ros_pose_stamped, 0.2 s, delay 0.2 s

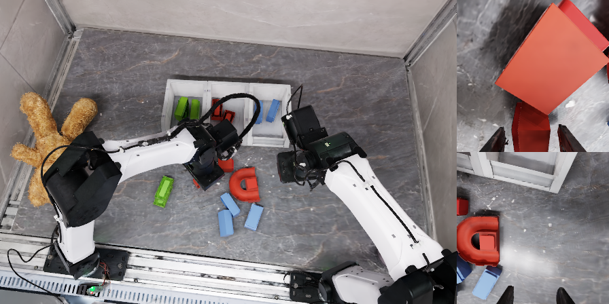R 260 -179 141, 25 7 -97, 25 -97 0, 39. L 254 43 25, 0 0 -100, -71 -71 0, 48. Camera -28 -41 878, 39 3 -92, 11 -99 2
right_pose: {position: {x: 0.2600, y: -0.1785, z: 0.1415}, orientation: {x: -0.984, y: -0.123, z: -0.128, w: 0.018}}
right_gripper: {position: 0.0386}
left_pose: {position: {x: 0.2543, y: 0.0429, z: 0.0247}, orientation: {x: -0.924, y: 0.382, z: 0.001, w: 0.002}}
left_gripper: {position: 0.0484}

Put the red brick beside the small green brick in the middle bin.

right_pose: {position: {x: 0.2601, y: -0.1786, z: 0.1414}, orientation: {x: -0.984, y: -0.123, z: -0.128, w: 0.018}}
right_gripper: {position: 0.0384}
left_pose: {position: {x: 0.2547, y: 0.0444, z: 0.0167}, orientation: {x: -0.924, y: 0.382, z: 0.001, w: 0.003}}
left_gripper: {position: 0.0099}
